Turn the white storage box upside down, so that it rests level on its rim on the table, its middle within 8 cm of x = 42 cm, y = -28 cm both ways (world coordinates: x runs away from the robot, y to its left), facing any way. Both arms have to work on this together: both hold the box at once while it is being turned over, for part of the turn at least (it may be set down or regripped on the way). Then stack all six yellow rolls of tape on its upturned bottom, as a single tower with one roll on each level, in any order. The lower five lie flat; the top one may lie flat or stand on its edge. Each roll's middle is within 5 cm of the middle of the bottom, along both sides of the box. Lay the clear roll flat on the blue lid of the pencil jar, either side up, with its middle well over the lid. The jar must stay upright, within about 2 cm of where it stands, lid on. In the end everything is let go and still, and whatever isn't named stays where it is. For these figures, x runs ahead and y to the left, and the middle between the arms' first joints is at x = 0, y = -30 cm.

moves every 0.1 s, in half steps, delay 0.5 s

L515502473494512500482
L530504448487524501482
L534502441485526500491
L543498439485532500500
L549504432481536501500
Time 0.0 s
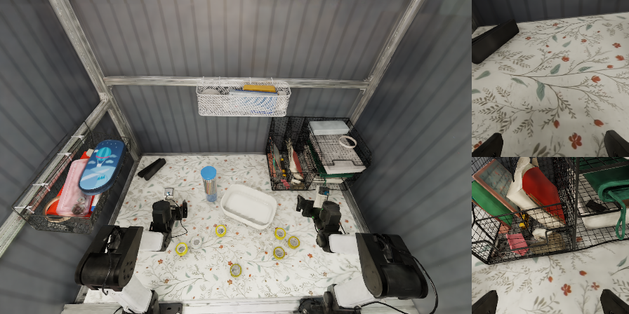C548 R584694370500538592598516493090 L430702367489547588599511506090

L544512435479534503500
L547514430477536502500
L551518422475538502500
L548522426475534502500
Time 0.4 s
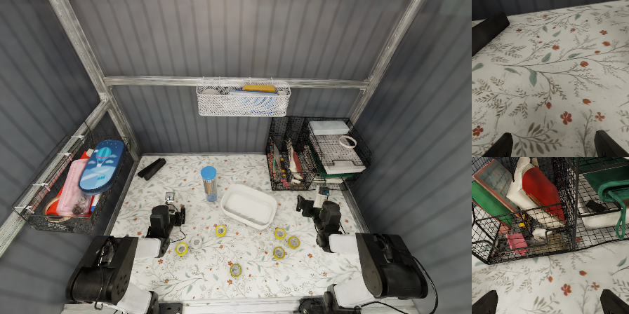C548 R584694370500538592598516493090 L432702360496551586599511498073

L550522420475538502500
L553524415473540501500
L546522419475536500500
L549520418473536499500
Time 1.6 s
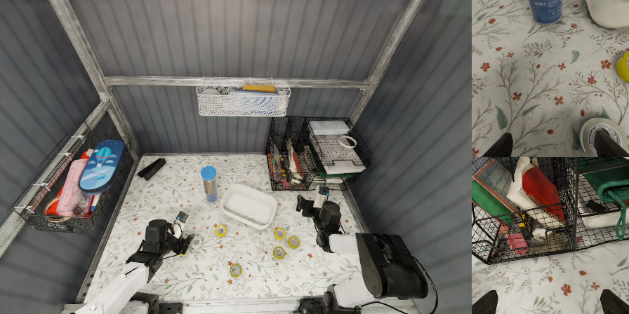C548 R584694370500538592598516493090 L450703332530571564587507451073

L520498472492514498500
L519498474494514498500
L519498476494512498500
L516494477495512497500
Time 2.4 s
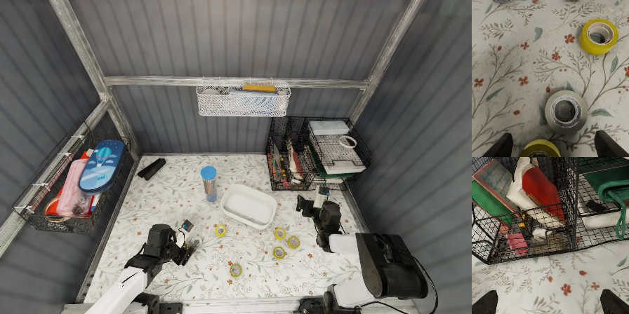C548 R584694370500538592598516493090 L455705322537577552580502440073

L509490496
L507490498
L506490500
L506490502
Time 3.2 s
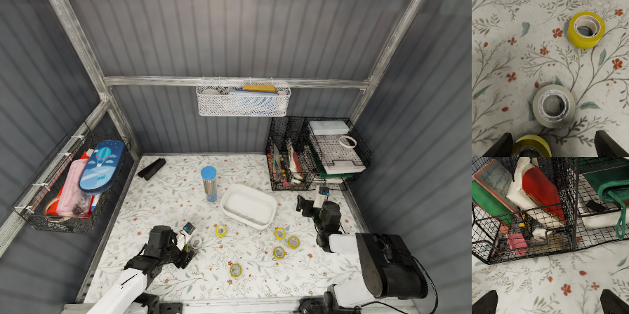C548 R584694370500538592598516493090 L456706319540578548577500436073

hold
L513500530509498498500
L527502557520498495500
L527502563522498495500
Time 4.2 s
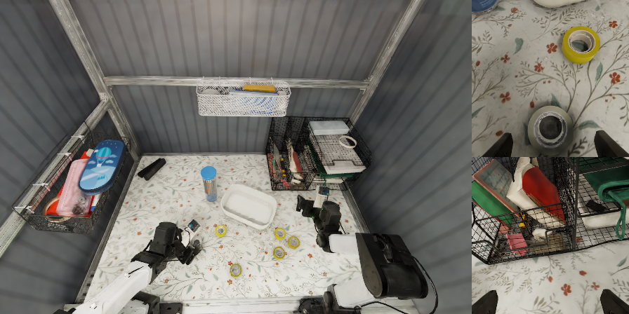C548 R584694370500538592598516493090 L461707324543575549574501433073

L490530491495492503492
L489526487493494502492
L488522489495494503489
L490520489495494503493
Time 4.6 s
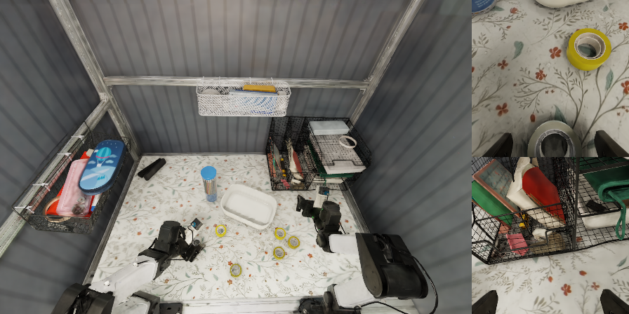C548 R584694370500538592598516493090 L463711327543575549575500434073

L490520489495494503500
L490520489495494503500
L490520489495494503500
L492516492495494503500
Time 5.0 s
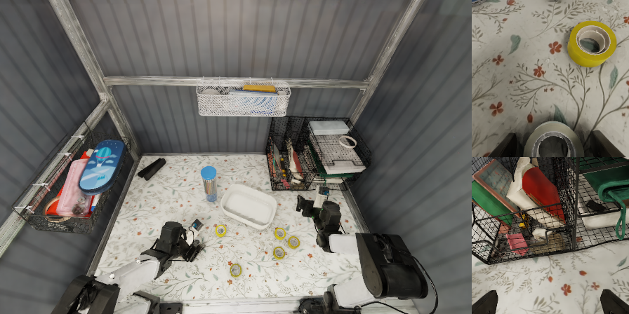C548 R584694370500538592598516493090 L463713327543576549575500434064

L495510497498496501460
L495508497498498501460
L495508495498498501460
L496508493497500503460
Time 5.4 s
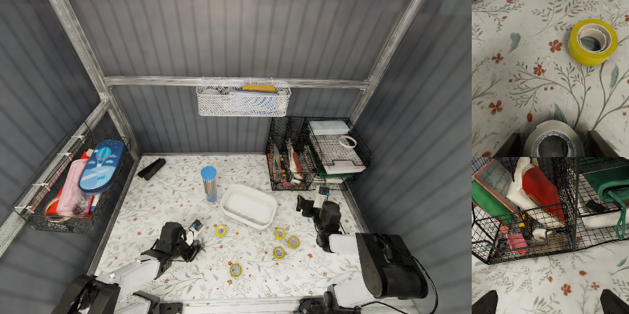C548 R584694370500538592598516493090 L462714326542577548576500435059

L496508493497500503460
L496508493
L498506493
L498486493
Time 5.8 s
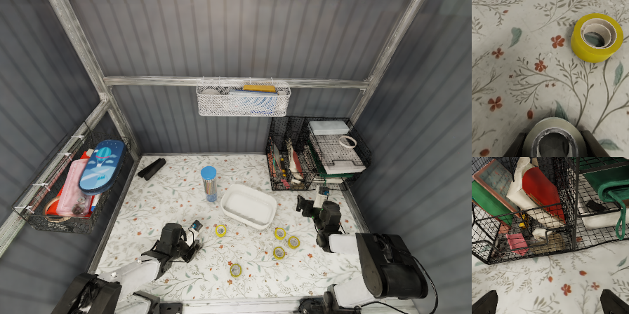C548 R584694370500538592598516493090 L462714326541577549577500436047

L498466493
L500432506496498501490
L507400527501496498490
L513376553505492497490
L513372559503488497490
L514380566499484498490
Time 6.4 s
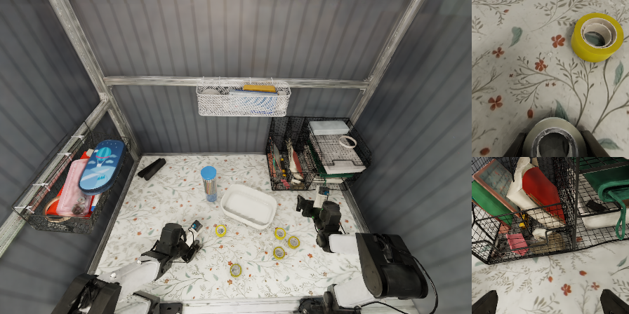C548 R584694370500538592598516493090 L461714325541577549577500436047

L512384571497480497490
L513392576497478497490
L512394580499478498490
L513394586499476498490
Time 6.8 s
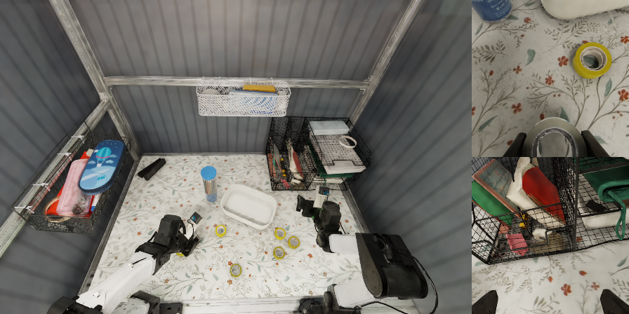C548 R584694370500538592598516493090 L462701330538578550579501438047

L513394592501474496490
L514396595501474496490
L514400595501474496490
L516402597503472497490
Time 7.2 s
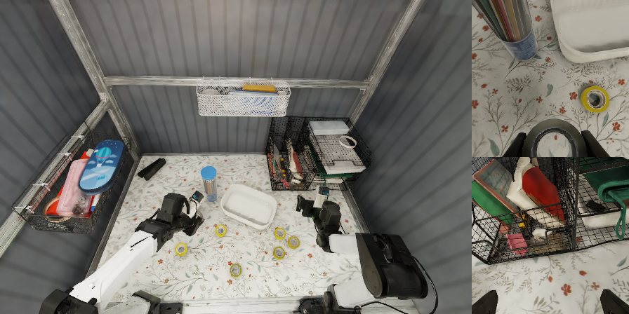C548 R584694370500538592598516493090 L464684342534578552584501445047

L515404599503472497490
L508432564503480497490
L501458529501486496490
L496480501499492498490
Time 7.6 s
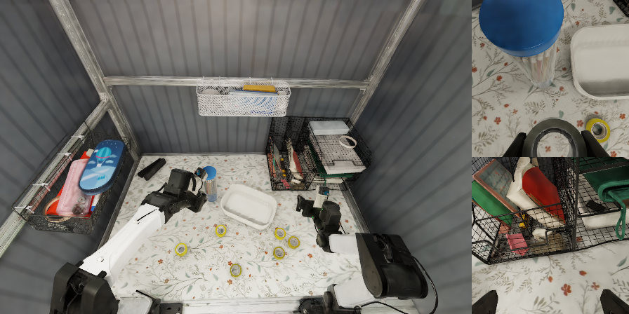C548 R584694370500538592598516493090 L467670358527579555589500455047

L499478502
L504472507507498496490
L505468512510498494490
L505470512509500496490
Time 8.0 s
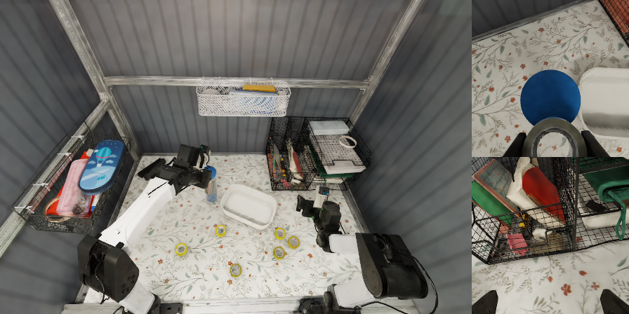C548 R584694370500538592598516493090 L469659372521578558594500465047

L506474510507500496490
L504482507507500498490
L503494503
hold
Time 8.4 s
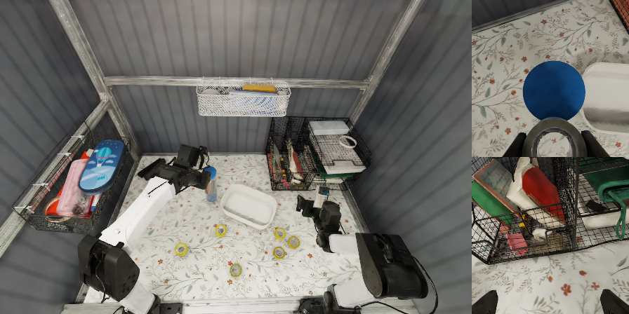C548 R584694370500538592598516493090 L468660371519580556595500468047

hold
hold
hold
L499502498
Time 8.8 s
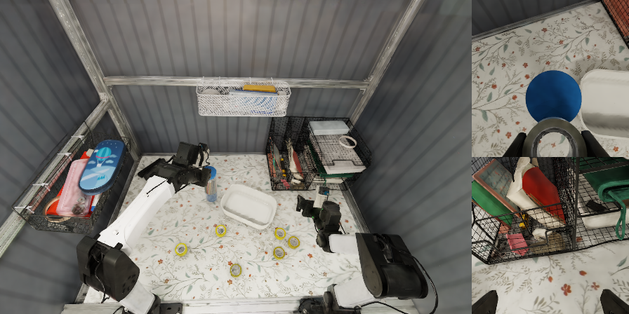C548 R584694370500538592598516493090 L469657372520578559595500468047

L499504498
L499504498
L497502497
L499500498
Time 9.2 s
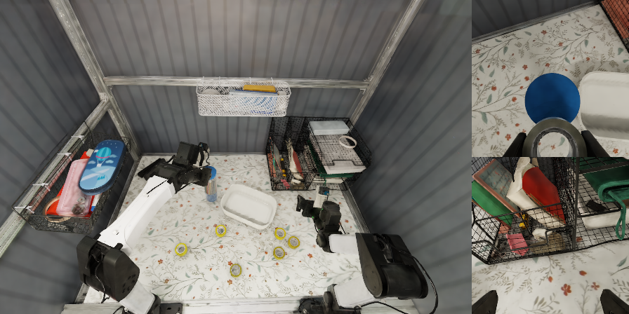C548 R584694370500538592598516493090 L469656373521578559595500468047

hold
hold
L508502525
L517504554
L523508568
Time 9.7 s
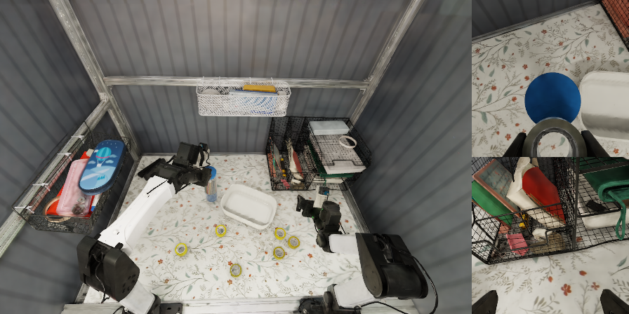C548 R584694370500538592598516493090 L469657373520578559595500468047

L524520566501500498490
L514530541
L509526529
L505520520
L505526514500500500490
L502530507
L501524504494500500490
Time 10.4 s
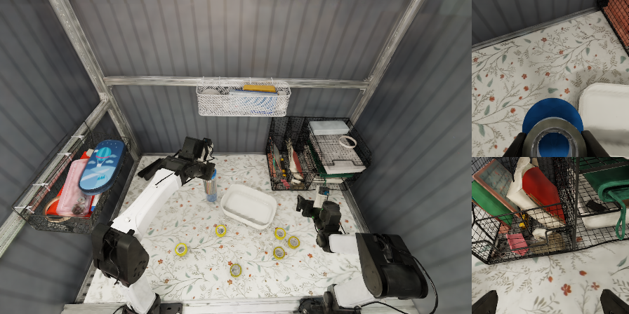C548 R584694370500538592598516493090 L472658381520578560595500468047

L500518506496500501520
L500516506496500501520
L500516506496500501518
L500516506
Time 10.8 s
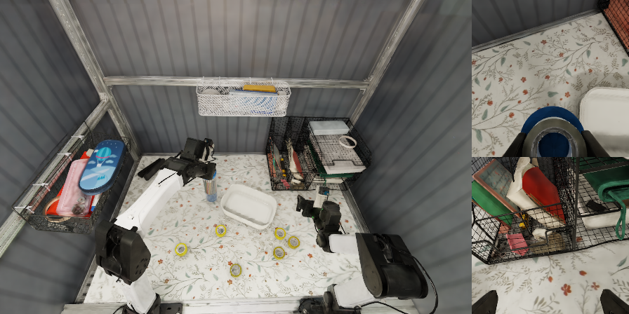C548 R584694370500538592598516493090 L473660382521577561595500468047

L500516506
L500514506
L501508504
hold
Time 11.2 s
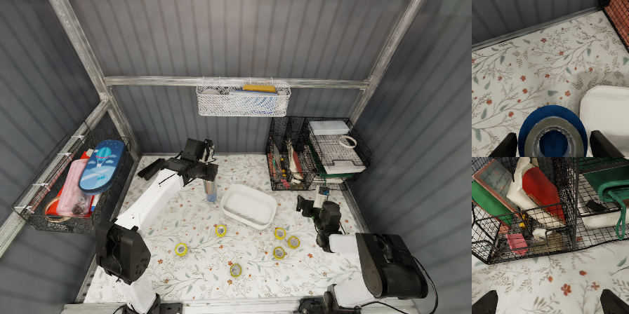C548 R584694370500538592598516493090 L473661382521577560595500468065

L498488491
L494478482
L491462471
L487446462
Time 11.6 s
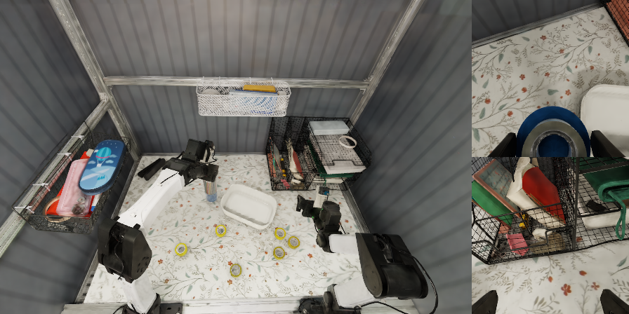C548 R584694370500538592598516493090 L473663383520578559595500468065

L489442447
L493438438
L511458426504502499500
L527492414
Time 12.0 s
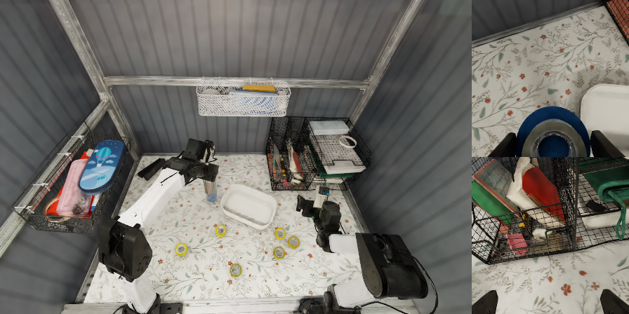C548 R584694370500538592598516493090 L473663382520579558595500468065

L529516423
L539524438499500504500
L547520454
L554516460506498502500
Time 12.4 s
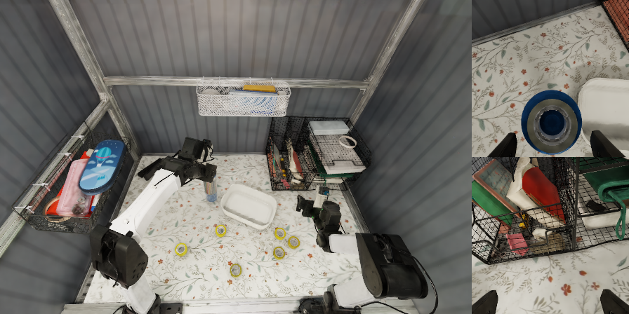C548 R584694370500538592598516493090 L472657377521578559595499468065

L561514464506498500500
L561512473506496500500
L559518478506494500500
L563530479503494503500
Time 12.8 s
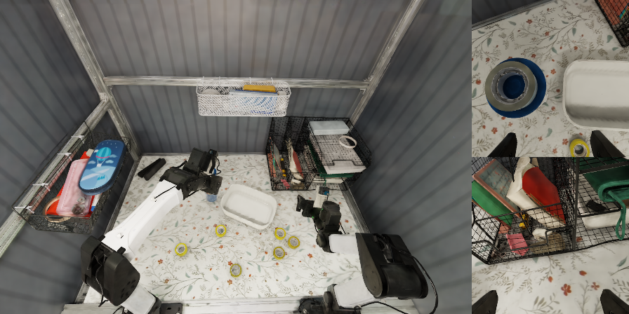C548 R584694370500538592598516493090 L479660365521581555593500464065

L566544484501494504500
L566546484501494504500
L568536487501494502477
L569526489504494501477
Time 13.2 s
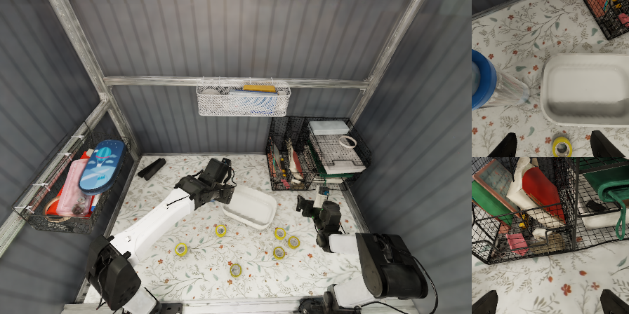C548 R584694370500538592598516493090 L490663359522581555592501461065

L570518494506496500487
L572518492506496500500
L571522490504496501500
L571522490504496501500
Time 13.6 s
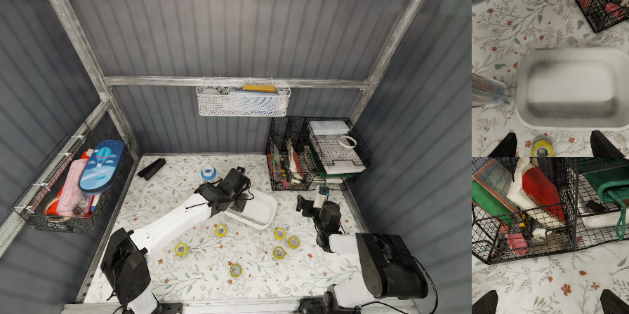C548 R584694370500538592598516493090 L502671355520582553592504460060

L570526487503496503500
L568528487503496505500
L561526487503496505500
L538520489501494504500
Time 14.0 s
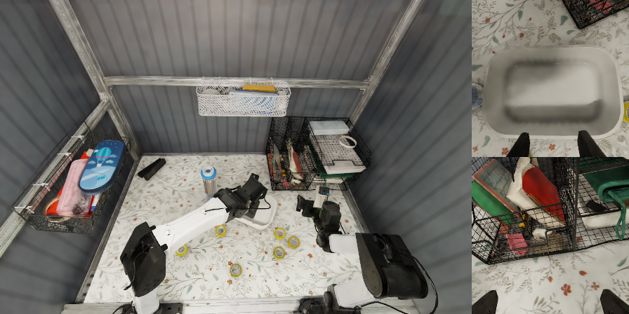C548 R584694370500538592598516493090 L515677352520583553591505459042

L525516490501494504500
L520512493501494504500
L522512493503496505500
L521516491502498507500
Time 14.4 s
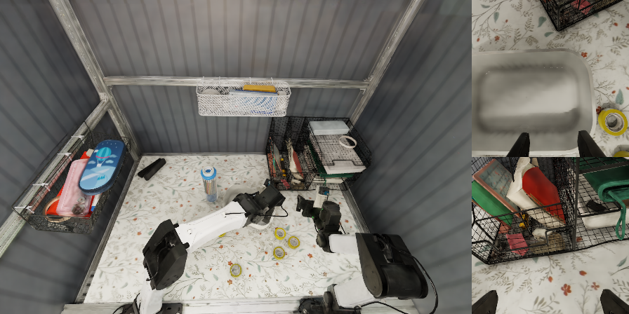C548 R584694370500538592598516493090 L529682350520582553590505457042

L515516490500498508500
L510512492500496506500
L507510496500496506500
L505510495502496507500
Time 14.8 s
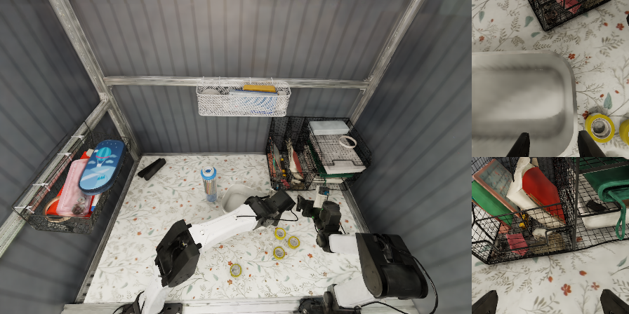C548 R584694370500538592598516493090 L535684348520582553590505458042

L506510493502498507500
L504512493500498506500
L500508494500498506500
L497504497501496504500
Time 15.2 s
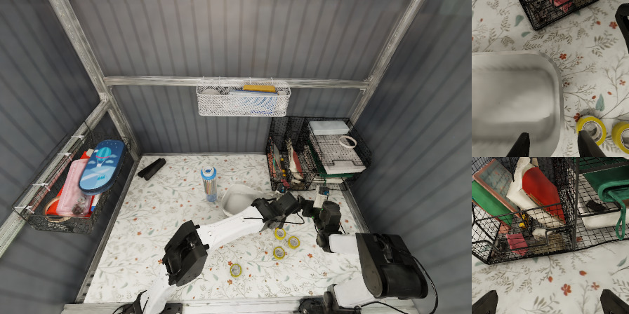C548 R584694370500538592598516493090 L540686347520583552590505457042

L494504498503496505500
L492504498503498505500
L493504496503498505500
L495504497
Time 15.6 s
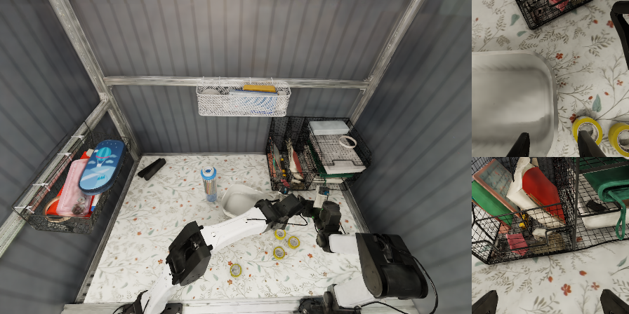C548 R584694370500538592598516493090 L542687347519583552590506457042

L495504497
L494504498
L494506498
L494506498
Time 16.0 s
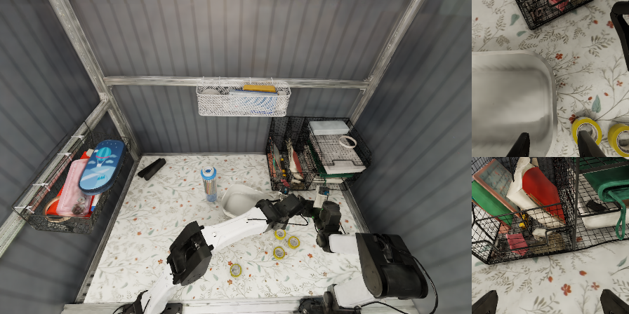C548 R584694370500538592598516493090 L542687347519583553590506458042

L496506499
L496506499
L496506499
L498504499
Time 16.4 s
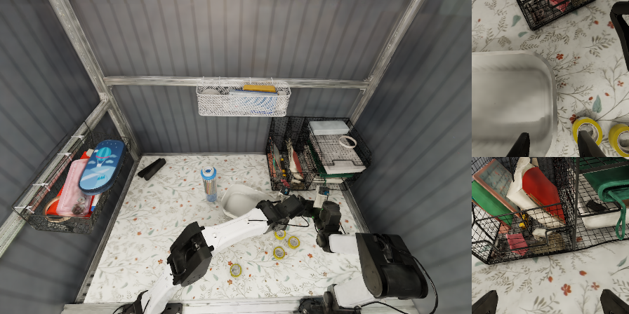C548 R584694370500538592598516493090 L542687347518582554590508458042

hold
hold
hold
L507526514
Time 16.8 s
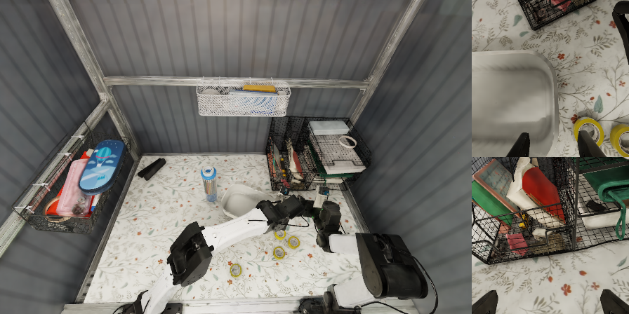C548 R584694370500538592598516493090 L542687347517582554591508458042

L512552526
L513558528
L513562528
L510556532
L513546530502502494500
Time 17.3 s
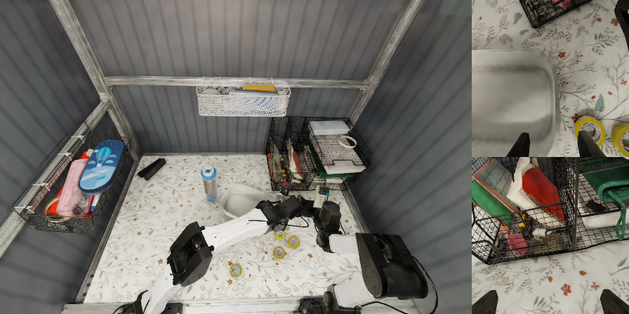C548 R584694370500538592598516493090 L541688346517583554591509458042

L514544526502504494500
L513534520502504494500
L512528516502504494500
L512514511502504494492
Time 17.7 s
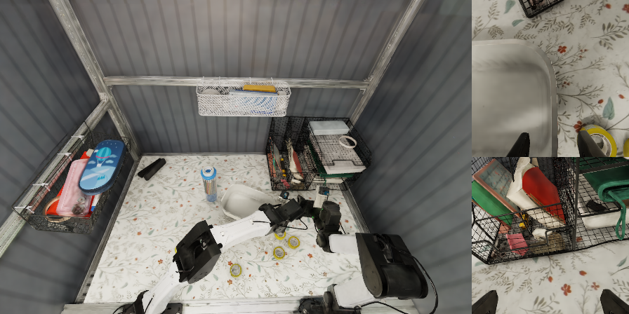C548 R584694370500538592598516493090 L543698348515584553591510459042

L508506510502504494492
L506502510499502496495
L504500507
L504500507
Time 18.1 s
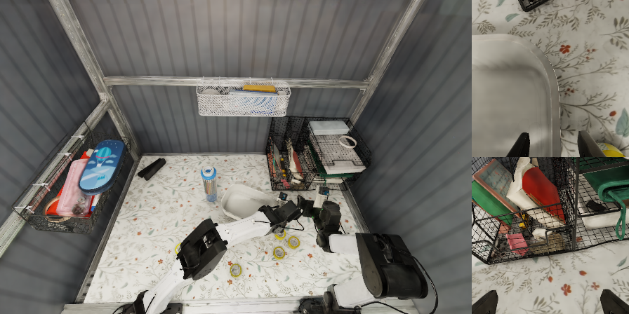C548 R584694370500538592598516493090 L543705351515583553591510459042

L504498507
L504498507499502496488
L504498507501502496488
L505498503501502498494
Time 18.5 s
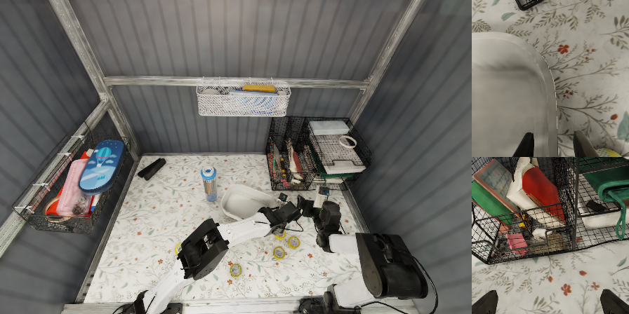C548 R584694370500538592598516493090 L544707351516583554591510459034

L504498501
hold
hold
L502496499500500500478
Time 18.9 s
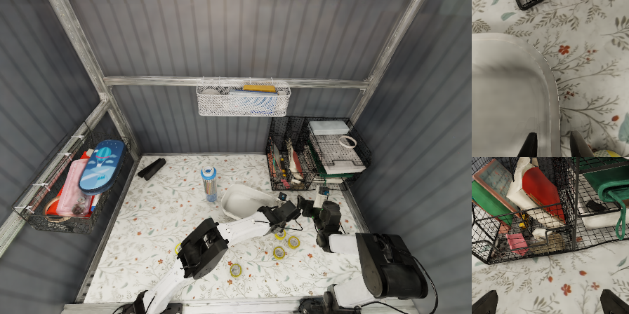C548 R584694370500538592598516493090 L544707352517583553591508459026

L502496501500500500478
L502496499501500498492
hold
hold
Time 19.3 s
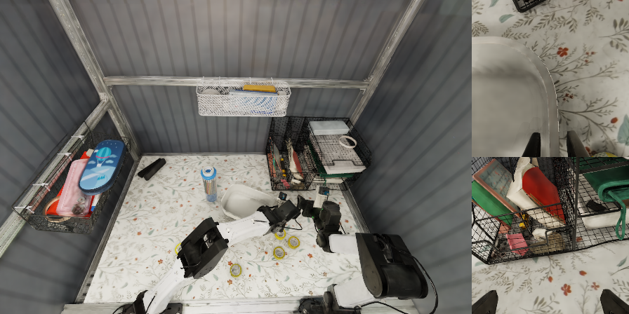C548 R584694370500538592598516493090 L544707352517583553590508458023

hold
hold
hold
L502484492
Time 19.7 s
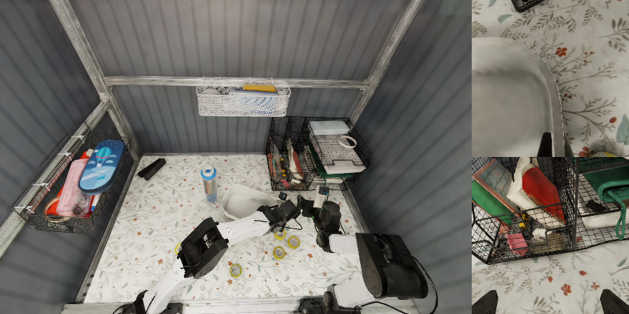C548 R584694370500538592598516493090 L544707352518583552590508457004

L506470485
R481492478502498509500 L504444478503492497497
R462486455502496517500 L503418472502486494497
R463486453502496517500 L502412476504488493497
R452482446503494521500 L490392489506478485497
R449488443500494525500 L473378501509466480497
R456498447498496522500 L471382509509468482497
R456494445498496524500 L465378514512464478497
R455496443497498526500 L460382518510460476497
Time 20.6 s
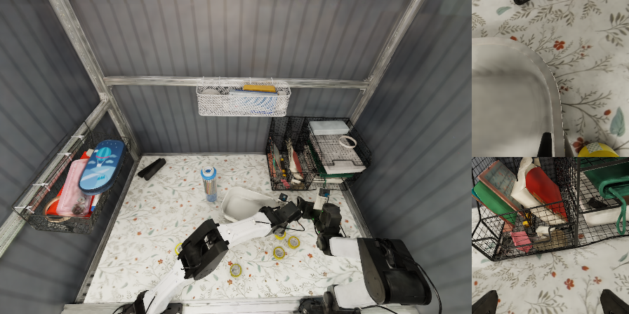C548 R582693366498537593598519494090 L545706349516585551591507460004

R462500449496498522500 L463400515509466480497
R458498448496498524500 L458402518509464480497
R456502445495500526500 L453402523509460480497
R462506449494500521500 L455410523509464482497
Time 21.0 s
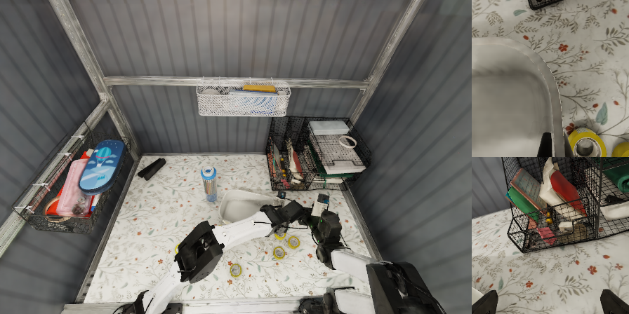C548 R574688359490533594596529500090 L543697347516584552596501471004

R462504449494500523500 L450400524509462480497
R460504448493502525500 L448394524510460478497
R466508456492502521500 L454400519511464480497
R464508455494502523500 L451398520512462478497
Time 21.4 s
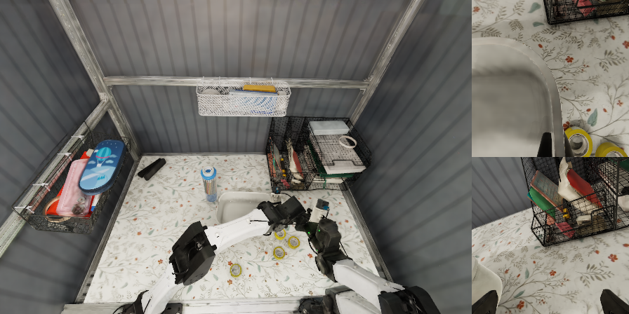C548 R566685351482530594592540505090 L540690348515582555599492485004

R462508455493504525500 L445398521510460478497
R467510458492502521500 L450408518509466482497
R466500462496504524500 L445404519509462480497
R463498461497506526500 L442400518509460480497
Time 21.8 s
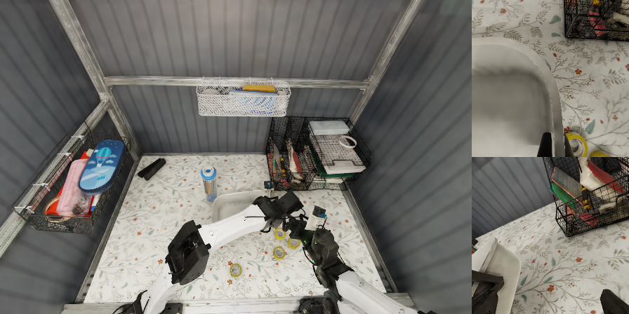C548 R556682343474525593586550510090 L536683350512581557599484502004

R465502466497504520500 L447410513509466482497
R465494468500506525500 L443406514509462482497
R462488471501508529500 L437404512507460481497
R465488474504506526500 L446412511508466484497
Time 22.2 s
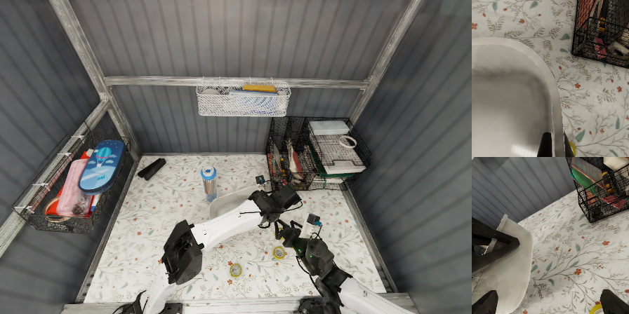C548 R547681336467522592579560514090 L531676353509580560595475518004

R460480477504506530500 L455434507507476489497
R456470478507508537500 L461458500505486497497
R458468479505506535500 L470460496504490499497
R457458484506506539500 L473458499506494500497
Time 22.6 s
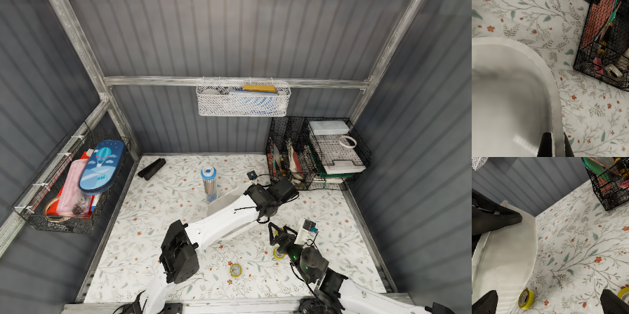C548 R539680330462520590572568516090 L527669355507579562588467533004

R457454489508506539500 L473458499506494500497
R450452487508504539500 L475458500508496500497
R467460491506504531500 L479460501506496500497
R475458493504504530500 L483466502506496500497
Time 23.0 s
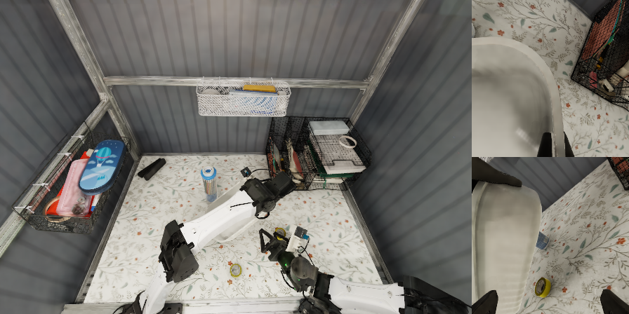C548 R530682324457518589566574517090 L524664356505578563583462542004

R479464494504504526500 L489480501
R473478491503502521500 L496498501
R475484491502502517500 L500508500
R481486493502502515500 L504508501
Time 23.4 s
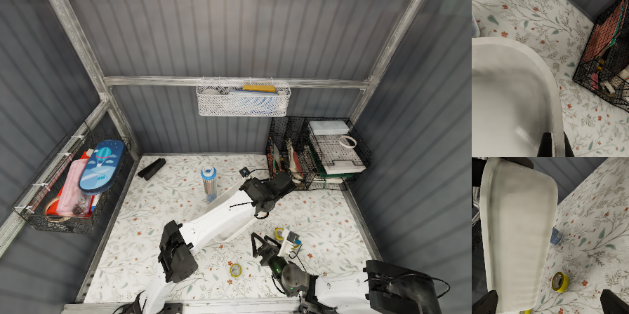C548 R522680321455512588557580519090 L522663356503577563582462543004

R483482493502500515500 L504506501
R485486494503500513500 L504508501
R484488492501500513500 L504506501
R486490492501500511500 L504506501
